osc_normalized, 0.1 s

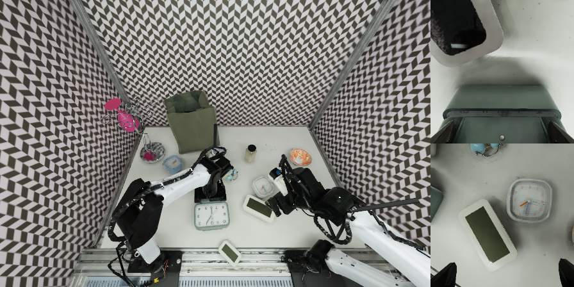R 196 -170 162, 40 27 -88, 55 -83 0, 92. L 215 92 78, -8 0 -100, 8 -100 0, 84. Camera -42 65 794, 63 1 -78, 0 -100 -1

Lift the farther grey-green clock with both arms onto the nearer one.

[-0.024, -0.009, -0.062, -0.004, 0.007, 0.101, -1.00, -0.006, -0.001, 0.006, -0.002, 0.014, 0.000, -1.00]
